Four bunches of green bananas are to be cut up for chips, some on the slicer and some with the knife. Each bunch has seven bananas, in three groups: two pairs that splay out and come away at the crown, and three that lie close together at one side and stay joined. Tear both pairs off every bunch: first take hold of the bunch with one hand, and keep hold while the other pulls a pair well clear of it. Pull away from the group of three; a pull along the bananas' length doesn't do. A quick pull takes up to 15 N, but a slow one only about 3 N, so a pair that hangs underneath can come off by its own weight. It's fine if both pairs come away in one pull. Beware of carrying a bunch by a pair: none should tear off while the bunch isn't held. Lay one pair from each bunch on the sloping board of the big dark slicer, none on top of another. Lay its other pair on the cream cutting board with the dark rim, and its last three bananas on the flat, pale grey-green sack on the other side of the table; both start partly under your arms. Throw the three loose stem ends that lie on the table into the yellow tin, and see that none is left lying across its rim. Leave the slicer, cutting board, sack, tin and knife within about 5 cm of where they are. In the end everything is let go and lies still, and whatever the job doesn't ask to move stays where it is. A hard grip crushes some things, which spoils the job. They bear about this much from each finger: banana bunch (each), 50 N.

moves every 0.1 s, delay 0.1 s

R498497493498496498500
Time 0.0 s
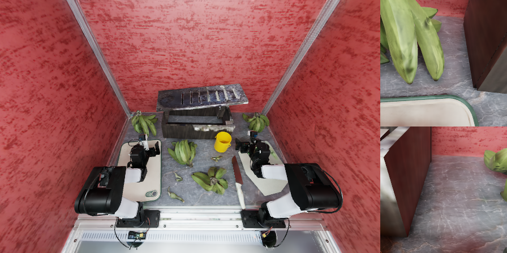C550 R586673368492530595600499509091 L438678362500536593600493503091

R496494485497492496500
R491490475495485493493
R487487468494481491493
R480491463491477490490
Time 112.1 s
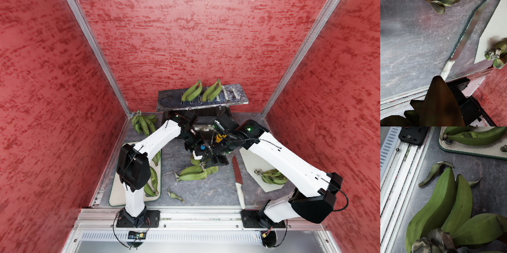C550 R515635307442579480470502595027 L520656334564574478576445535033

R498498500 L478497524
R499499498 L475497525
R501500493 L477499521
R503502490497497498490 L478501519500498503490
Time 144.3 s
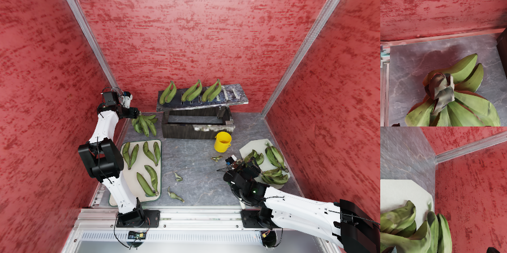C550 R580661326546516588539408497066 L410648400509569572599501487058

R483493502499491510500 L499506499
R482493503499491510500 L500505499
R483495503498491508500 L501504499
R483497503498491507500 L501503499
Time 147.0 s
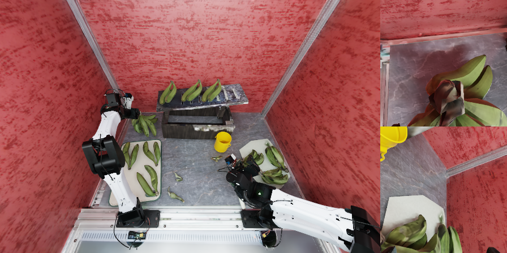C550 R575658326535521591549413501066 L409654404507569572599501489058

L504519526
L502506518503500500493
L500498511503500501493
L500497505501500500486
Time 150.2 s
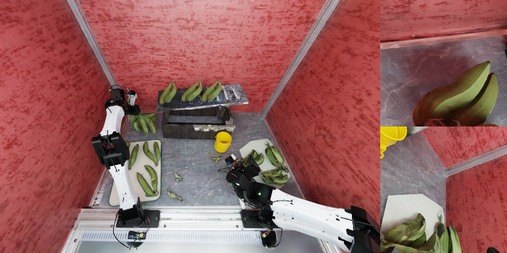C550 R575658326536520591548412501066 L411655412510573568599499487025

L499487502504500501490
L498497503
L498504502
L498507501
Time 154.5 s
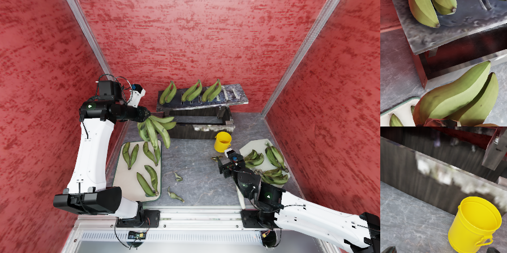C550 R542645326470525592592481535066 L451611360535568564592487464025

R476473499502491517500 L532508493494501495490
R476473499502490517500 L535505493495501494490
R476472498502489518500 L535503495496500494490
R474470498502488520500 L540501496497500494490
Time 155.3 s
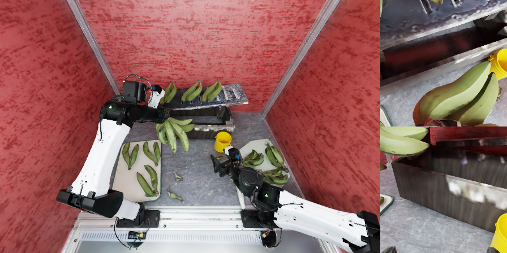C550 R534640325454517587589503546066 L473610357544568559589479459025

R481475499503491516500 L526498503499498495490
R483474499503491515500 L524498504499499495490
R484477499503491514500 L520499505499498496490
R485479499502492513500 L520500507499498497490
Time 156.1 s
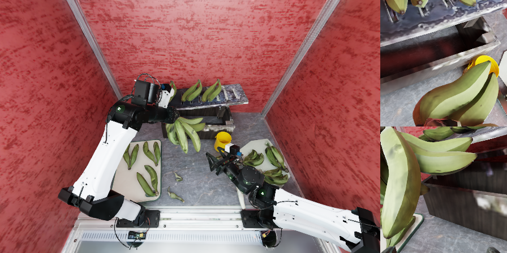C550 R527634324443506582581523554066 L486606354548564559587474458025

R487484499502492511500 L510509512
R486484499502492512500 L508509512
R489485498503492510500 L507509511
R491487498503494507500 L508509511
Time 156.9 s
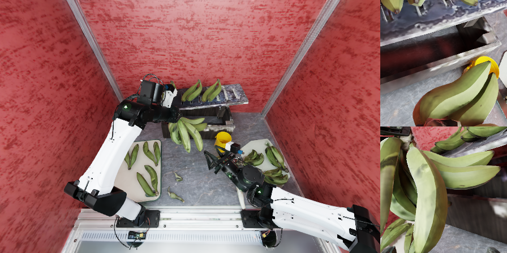C550 R524630324438499579574533559066 L488609357548566558587473459025

R496495499502497501500 L500496499
R497496499502498501500 L500497498
R498496499 L499498497
R499498500 L499499497
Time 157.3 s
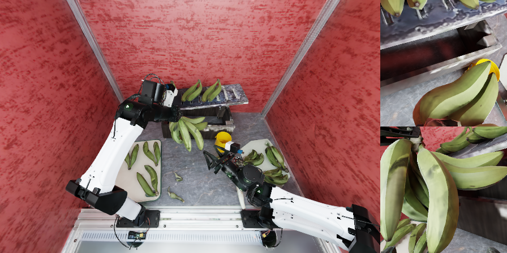C550 R523629324436497577572533561066 L488609358548565559587472460025

L499499497
L499499497
L499499497
L499499498
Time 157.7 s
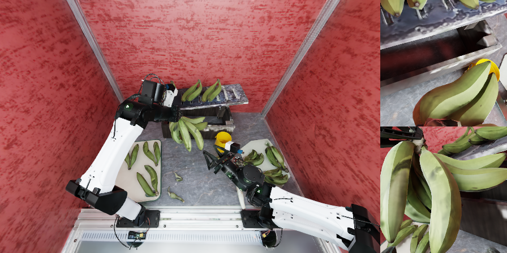C550 R522629324436496577571533562066 L488609358548565559587472460025

L499499498
R491498511 L499499498
R482496522501499500500 L499499498
R474494532 L499499498
R471488533502499502500 L499499498
R479482521503498504500 L499499498
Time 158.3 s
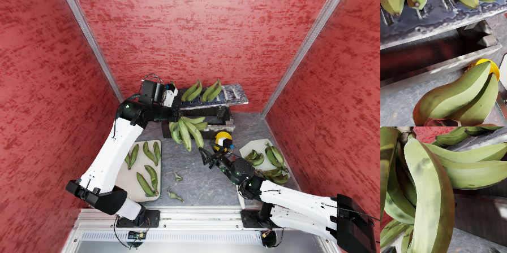C550 R517633332437501578574532560066 L488609358548565559587472460025

R482483517503498504500 L499499498
R485486517502499503500 L499499498
R488489514502500502493 L499499498
R492491507501499502493
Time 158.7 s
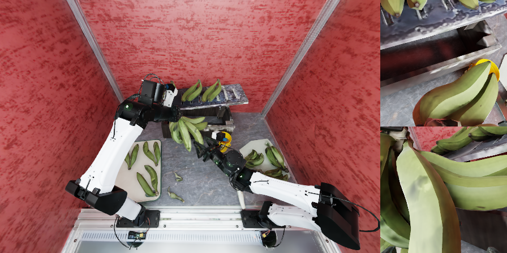C550 R511632338437500577573532560064 L488608357548565559587472459025

R497491501501499502486
R498490500502499503486
R498490500502500502486 L500502500
R499490501501500502486 L500502500
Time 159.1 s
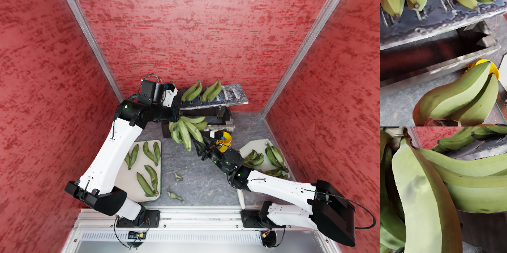C550 R510632339435500576572532561046 L488608357548564559587472459025

R500491501501501502486 L500502499
R501493502501502502486 L500502499
R501493502501502502486 L501503499
R501493502501502502486 L500503499
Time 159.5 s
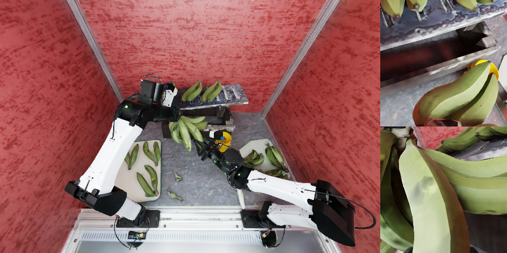C550 R509631339434500576572532562036 L488608357548564560587472459025

R501493502501502502493 L500503499
R501494502501502502493 L500503499
R508491498501502502493 L501503500
R514488494 L501504500
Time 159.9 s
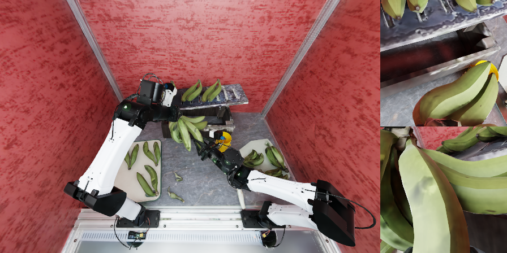C550 R509631339435499576572531562035 L488607357548564560587472459025

R522485489 L501504500
R527482485 L500504500
R528481484501501503490 L498505502
R523483488502501504490 L495505503500498503490
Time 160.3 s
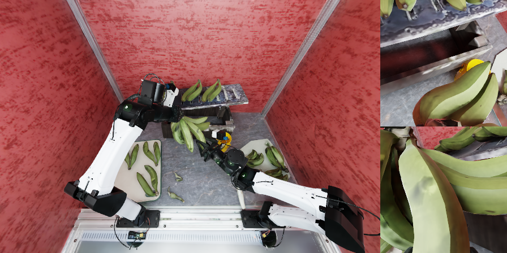C550 R512629337435502576573531561035 L491607356552563558585469458025

R520483490503500504490 L490506505500496504490
R517484490503499505490 L489507506500495504490
R513491488502498503490 L495505503499498502490
R510498488501497501490 L502504500
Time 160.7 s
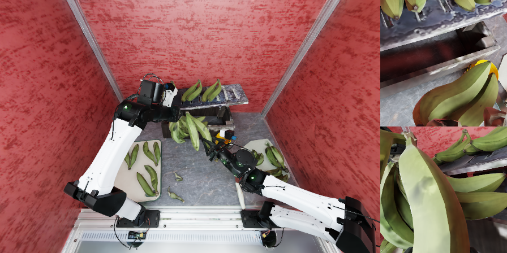C550 R519623335438499578574532559035 L488607357548564560587473459025

R508502489500497500490 L505503498498502498490
R508503489500497500490 L505502498
R508502489500497500490 L505502498
R507501490500497501490 L505502499
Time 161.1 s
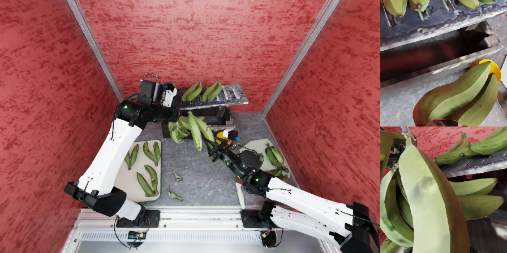C550 R521622333438499578574532559035 L488608357547564560588474459025

R505501491500497501490 L504501499
R503503493500496501490 L503500500
R502504493500496501490
R501503493501496501490
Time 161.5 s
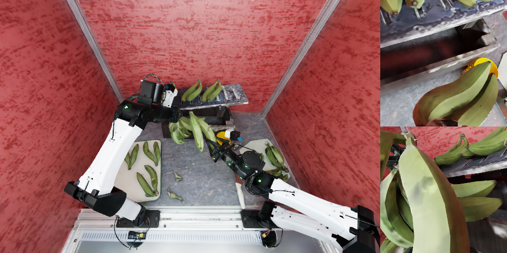C550 R523621333438499579574532559035 L488608356549565559587472459025

R500502492501496501490
R500500493501496501490
R498497495501497502490
R498497497501498502490
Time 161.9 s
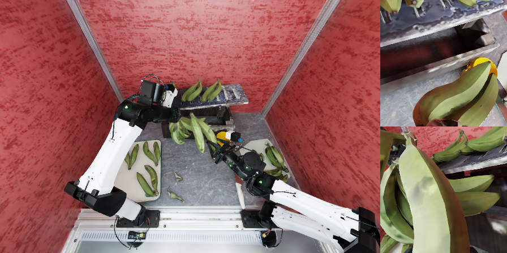C550 R524623332437500578574532560035 L489608356549565559587472459025

R499498499
R499498499
R499497500
R500497500
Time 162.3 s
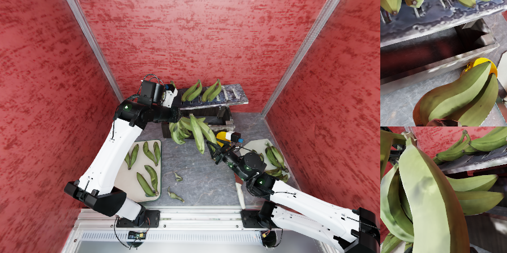C550 R523623331436499577573532561035 L489608356549565559587472459025

hold
hold
hold
hold
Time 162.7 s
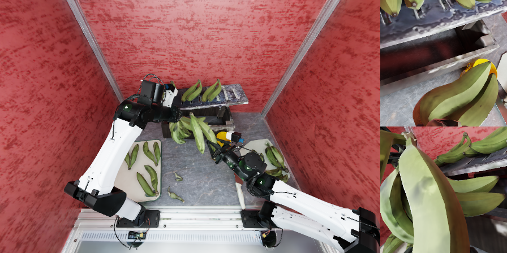C550 R523622331436498577572532561035 L489608357549564559587472459025

hold
R506497507498504497490 L499508495499497498490
R512493513496507495490 L498515490497494495490
R520488523493511492490 L495523482495489491490
R527482531491515490490 L494522476496486488490
R523485526493513491490 L495508481500487489490
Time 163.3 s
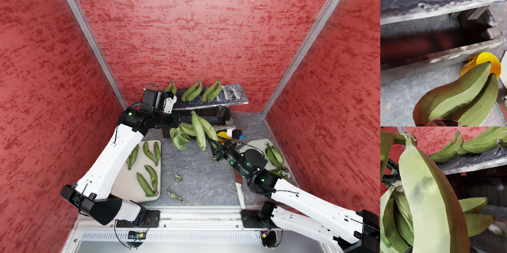C550 R526620335440503580577532556035 L488618353548567557588466466025

R522494527491513489490 L495504484501486488490
R522504530488513487490 L495505489502484486490
R523505532487513486490 L495509490501484487490
R527500533488514486490 L494516487499484487490
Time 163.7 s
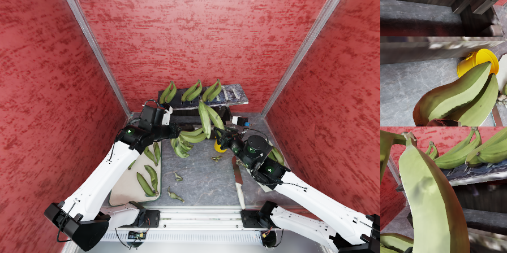C550 R533613344452511587585530544035 L487625346547564560587456478025

R528496532488514486490 L494517487498484486490
R527495530489513487490 L494514488500484486490
R528496530488514487490 L494513489500484486490
R530498530488514486490 L494511490501483486490
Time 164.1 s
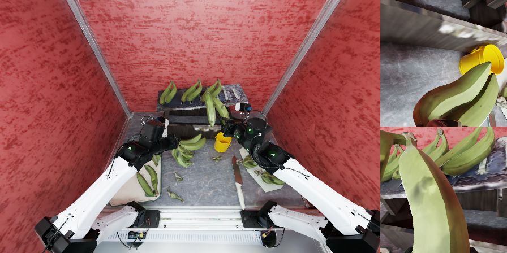C550 R539609354464521591591526531035 L485635339546564562585448490025

R529499529488513486490 L495509493501484486490
R532499530488514485490 L494507494501485487490
R533499530487514485490 L494505496501485488490
R532499528488514486490 L495503498502486488490
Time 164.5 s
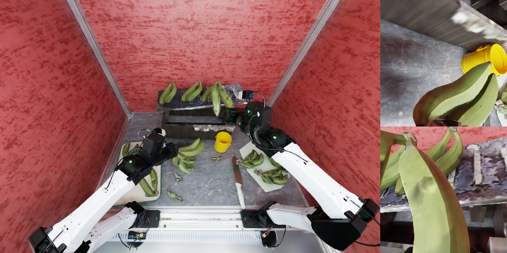C550 R548605365479532592597519515035 L484644332544562565580440503025

R534500528488514486490 L496496502503489491490
R536502527487515485490 L497491506504492493490
R534503525487514486490 L498486509505494495490
R536505525487515485490 L499485509505495496490
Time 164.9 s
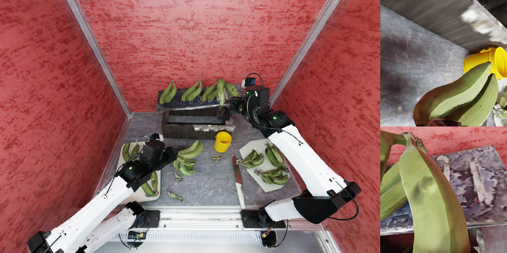C550 R556601377495540591599511501035 L483647330543560567576436510025

R537508524486516484490 L499487508505495497490
R531510517488513486490 L498488507504496497490
R528520517489511488490 L499489506504496498490
R525528515489508489490 L500490504503498498490
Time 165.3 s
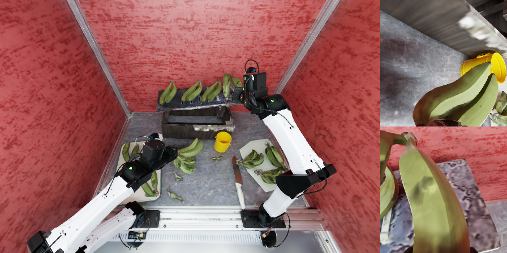C550 R563599386510545589599502488035 L483646331542558569575434510025

R522526517491507491490 L500493503502499499490
R518525517493506492490 L500494502
R514521513495504494490 L501495501
R512516510497503495490 L501495501
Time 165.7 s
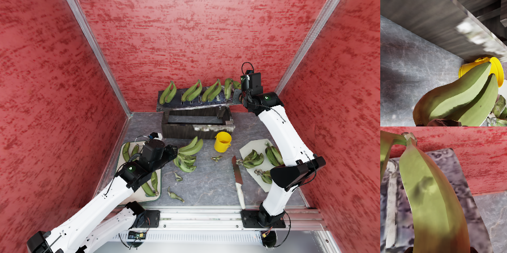C550 R567606392516550585599496483035 L483645332541557571574433511025

R511513509498502496490 L501495500
R509513509498502496490 L500495501
R508515509497502496490 L501495501
R506515510497501496490 L501496500
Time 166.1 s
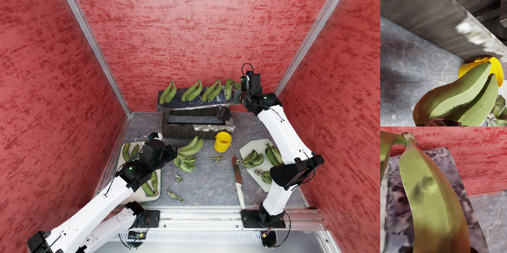C550 R569608394518551584598495482035 L483645332541557571574433510025

R506518510497501496490 L501498499
R507519510496501496490
R506517508496501497490 L500502499
R505514507497501497490 L500502499
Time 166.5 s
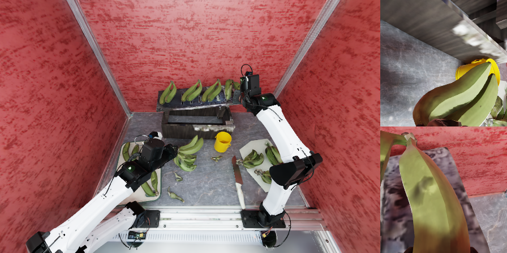C550 R569610396518550584598494482035 L483643333542556572573433510024

R504511505497501497490 L500502499
R504510504498501497522 L500502499
R504510503497501497522 L500502499
R504512502496501497515 L500502499
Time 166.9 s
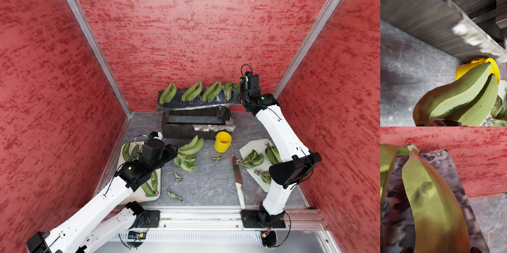C550 R569609397518548586598496482048 L483643332542556571573433509024

R505519498493501496500 L500502499
R505520498492501496500 L500502500
R504519498492501496500 L499502500
R503518498493500497500 L499502500
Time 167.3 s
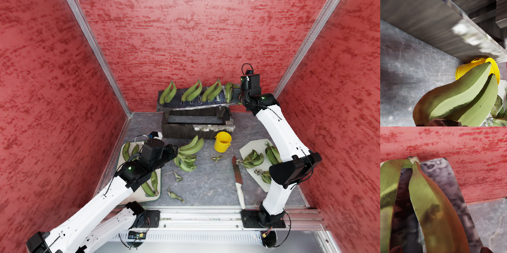C550 R570609398519547586598495481056 L483643332542556571573433509024

R502513498495500498500
R501505497 L500502499
R500501498 L500502499
hold
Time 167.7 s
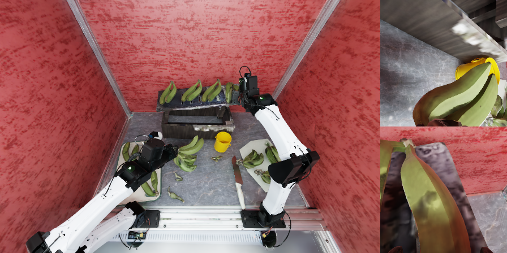C550 R571613398520551583598492481056 L483643332542556571573433509024

hold
R500498499
R500497499
R500496499
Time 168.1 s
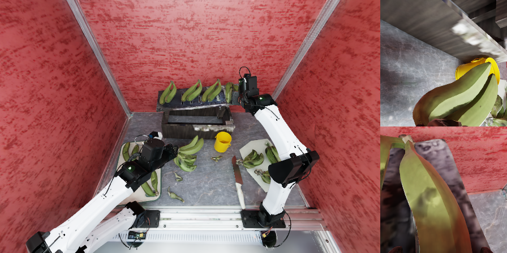C550 R571614397521552583598491481056 L483643332542556571573433509024

R500495499
R500495499
R500495499
R500495499
R497487489
R494480478
R490474466
R489470458501499500500
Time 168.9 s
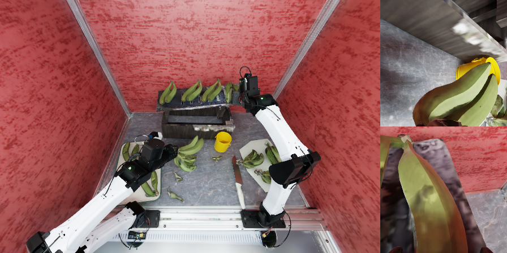C550 R571613396521552583598491481056 L483644332542556571574433509024

R487474459
R484491461501497498500
R480507463501494495500
R480513470501494495500
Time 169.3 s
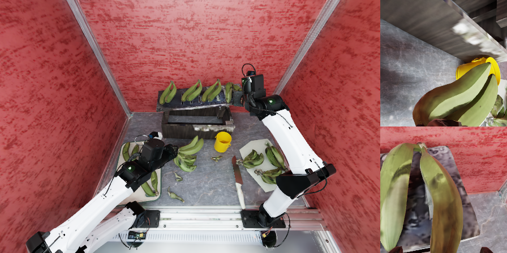C550 R566604382518549585598490485056 L483644332542556571574433509024

R477507475506492496500
R476503477509492496500
R474507474510491496500
R471505474511490496500
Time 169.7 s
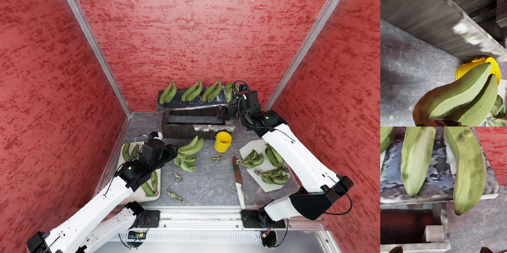C550 R559612371513549586599484494056 L483644332542556571574433509024

R472504476511491497500
R473505476511491497500
R481499485509495498500
R482502484509495498500
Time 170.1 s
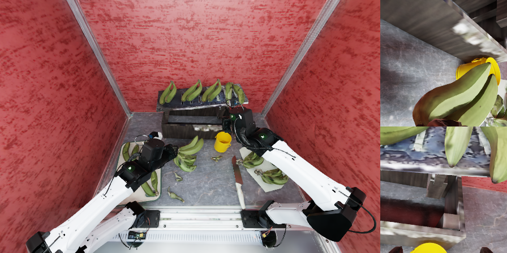C550 R550618361504543590598479505056 L483644332542556571574433509024

R480504482509494498500
R477512475509492497500
R481505482508494498500
R481503483508494499505
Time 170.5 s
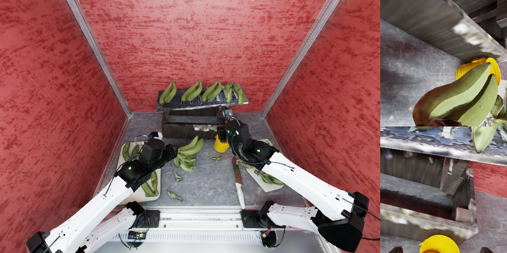C550 R544623353498538593596475512056 L483644332542556571574433509024

R480504481509494499505
R477512474509492498500
R481507481507494498500
R483505482507495499500
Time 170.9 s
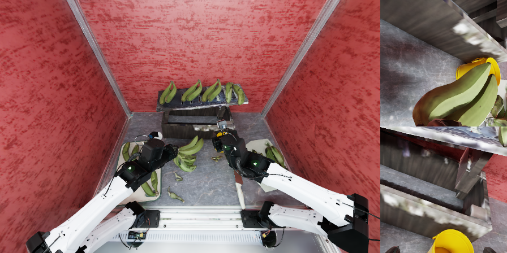C550 R538628346491533594593470519060 L483644332542556571574433509024

R481505480508494499500
R479513474508493498500
R482508480506494499500
R483506481507495499506
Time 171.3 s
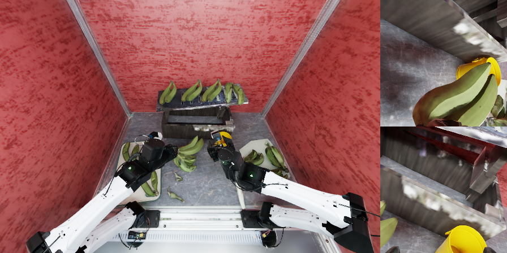C550 R532634338484528595590466526060 L483644332542556571574433510024

R481506478508494500506
R479513473508492498500
R483509480506494499500
R484507481506494500500
